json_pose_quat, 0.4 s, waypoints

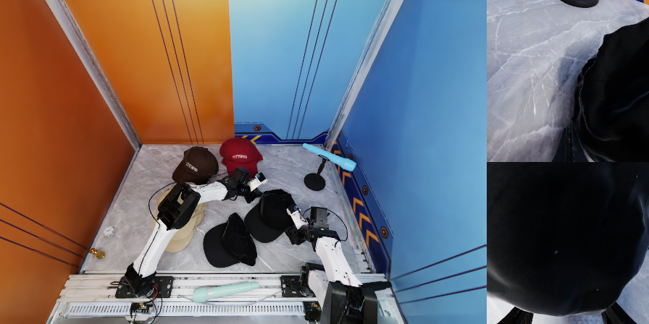R 211 -282 33, 48 27 -84, 46 -89 -2, 62. L 399 -151 14, 17 -77 -61, -93 -33 15, 3. Camera -134 -64 891, 65 0 -76, 0 -100 0
{"right": {"position": [0.211, -0.282, 0.033], "rotation": [0.078, -0.932, -0.223, -0.275], "gripper": 0.062}, "left": {"position": [0.399, -0.151, 0.014], "rotation": [0.307, 0.751, -0.492, 0.316], "gripper": 0.003}}

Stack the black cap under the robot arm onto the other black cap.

{"right": {"position": [0.235, -0.283, 0.085], "rotation": [0.070, -0.915, -0.227, -0.325], "gripper": 0.061}, "left": {"position": [0.379, -0.167, 0.069], "rotation": [0.339, 0.729, -0.506, 0.313]}}
